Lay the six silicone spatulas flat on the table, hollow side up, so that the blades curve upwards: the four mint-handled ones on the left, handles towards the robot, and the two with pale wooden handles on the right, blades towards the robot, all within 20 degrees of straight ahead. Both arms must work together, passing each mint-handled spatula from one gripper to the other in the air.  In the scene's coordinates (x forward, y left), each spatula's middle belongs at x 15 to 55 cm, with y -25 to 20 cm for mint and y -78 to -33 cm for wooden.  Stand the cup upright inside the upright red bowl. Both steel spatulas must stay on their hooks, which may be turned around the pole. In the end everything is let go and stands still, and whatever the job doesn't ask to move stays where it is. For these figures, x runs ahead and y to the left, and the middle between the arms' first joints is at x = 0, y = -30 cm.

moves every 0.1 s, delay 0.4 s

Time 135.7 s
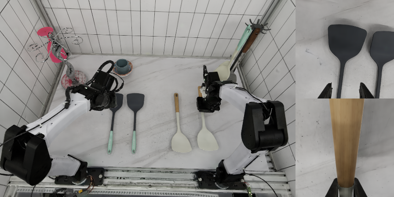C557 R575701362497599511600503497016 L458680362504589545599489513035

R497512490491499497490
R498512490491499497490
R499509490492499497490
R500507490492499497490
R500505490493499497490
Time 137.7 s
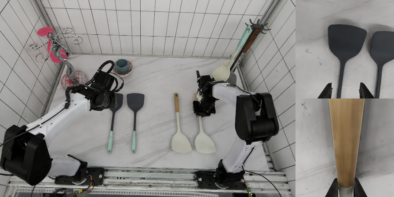C557 R573708359500600499600500496016 L458680362504589545599489513035

hold
hold
R500487500
R500473500
R502463503507504496500
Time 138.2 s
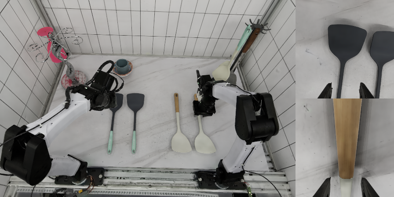C557 R573707359500600499600500497038 L458680362504589545599489513035

R503459504513507493500
R507459504518510490500
R508463507519512488500
R512470509519513487500
R514473513520514487500
R516473517522514487500
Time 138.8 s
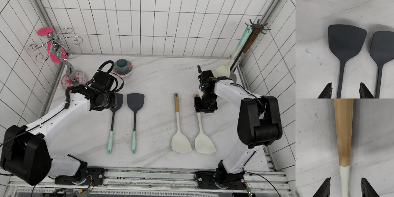C557 R573698361504600506600496494038 L458680362504589545599489513035

R516471521525514487500
R517470523526513487500
R517469524526513487500
R518468525527513487496
R518466526528513487500
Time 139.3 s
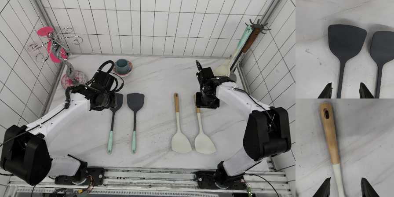C557 R576688364521595524597483481038 L458680362504589545599489513035

R517465526528513487500
R517462526529513487500
R517461526529513488500
R517460525529513488500
R516459525529513488500
